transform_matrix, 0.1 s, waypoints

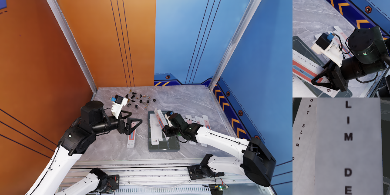R 246 -108 103, 50 38 -78, 22 -92 -32, 29. L 187 74 376, 37 -86 -36, -75 -50 43, 95. Camera -123 35 847, 67 -4 -74, -10 -99 -3
right matrix: 0.840 0.216 0.498 0.246 0.011 -0.924 0.382 -0.108 0.543 -0.316 -0.778 0.103; gripper: 0.029
left matrix: 0.546 -0.751 0.372 0.187 -0.109 -0.504 -0.857 0.074 0.831 0.427 -0.357 0.376; gripper: 0.095

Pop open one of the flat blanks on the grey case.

right matrix: 0.843 0.016 0.538 0.247 -0.202 -0.917 0.343 -0.112 0.499 -0.398 -0.770 0.092; gripper: 0.026
left matrix: 0.545 -0.750 0.376 0.187 -0.109 -0.507 -0.855 0.074 0.832 0.424 -0.358 0.376
